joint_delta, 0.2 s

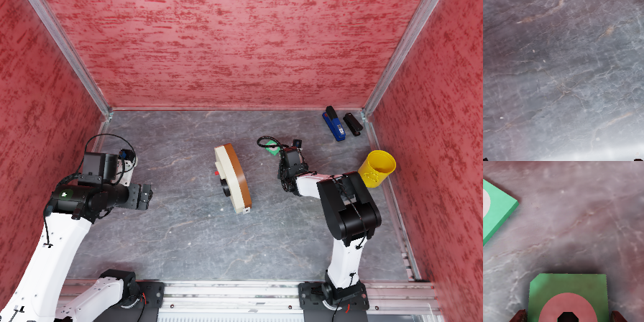R joints 18 112 54 8 18 21, 446 -220 18, 67 -12 -73, -16 -99 2, 49. L joints -6 60 63 -63 2 2, 246 273 215, 48 -7 -88, -15 -99 0, 89. Camera -83 -38 924, 52 1 -85, 1 -100 -1

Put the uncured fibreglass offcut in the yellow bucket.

R487409568348522520456 L500500500500500500499
